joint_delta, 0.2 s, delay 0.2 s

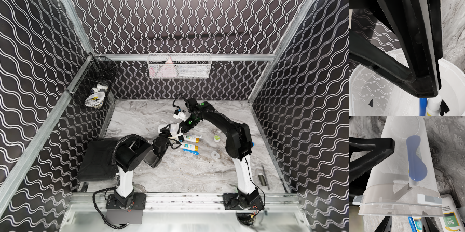R joints 31 127 113 -63 -32 -12, 370 16 116, -10 56 -83, 70 -55 -46, 35. L joints -36 111 31 71 -15 61, 389 75 97, 92 -35 -16, -29 -37 -88, 76. Camera -126 58 886, 63 0 -78, 0 -100 0

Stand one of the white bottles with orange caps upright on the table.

R455286178727510302508 L500500500500501500493
